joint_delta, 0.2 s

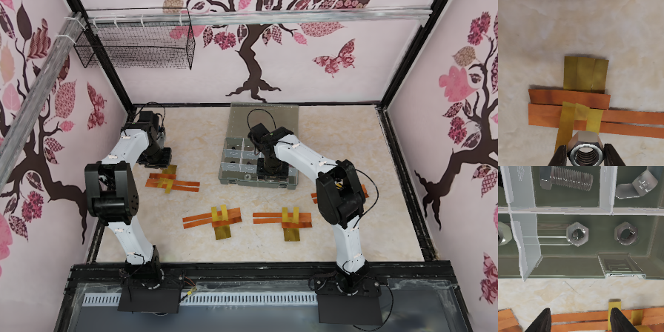R joints 37 118 98 -67 3 39, 329 -71 98, 7 -2 -100, -5 -100 1, 43. L joints 4 105 81 -57 -1 3, 372 331 97, 14 4 -99, 2 -100 -3, 26. Camera -180 -25 995, 53 3 -85, 3 -100 -2

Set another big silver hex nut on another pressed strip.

R500500500500501500501 L518509417612526555490
